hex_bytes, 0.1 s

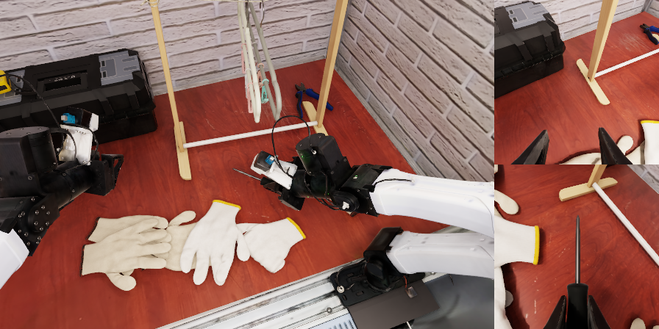R 55 628 402, -62 65 44, 36 -26 90, 19. L -280 503 379, 16 54 82, 98 0 -19, 48. Camera 721, 0 81 59, 100 0 0

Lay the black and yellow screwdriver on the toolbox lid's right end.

88D7E282C80C87E6C4FFF8008008008008008007D3
